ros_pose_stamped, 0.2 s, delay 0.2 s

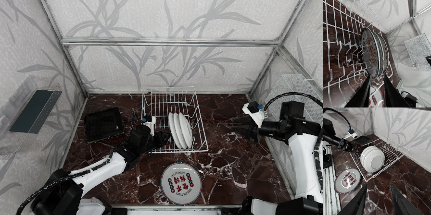R 283 -250 296, 49 72 -49, 82 -57 -1, 47. L 303 34 177, 59 -69 -41, -22 -63 75, 28. Camera -117 65 882, 64 -1 -77, 0 -100 1
right_pose: {position: {x: 0.2833, y: -0.2503, z: 0.2955}, orientation: {x: -0.766, y: -0.396, z: -0.446, w: 0.239}}
right_gripper: {position: 0.0474}
left_pose: {position: {x: 0.3034, y: 0.0338, z: 0.1773}, orientation: {x: 0.838, y: 0.038, z: 0.335, w: 0.430}}
left_gripper: {position: 0.0276}

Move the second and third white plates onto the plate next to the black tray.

right_gripper: {position: 0.0472}
left_pose: {position: {x: 0.3038, y: 0.0274, z: 0.1916}, orientation: {x: 0.826, y: 0.032, z: 0.335, w: 0.453}}
left_gripper: {position: 0.0277}
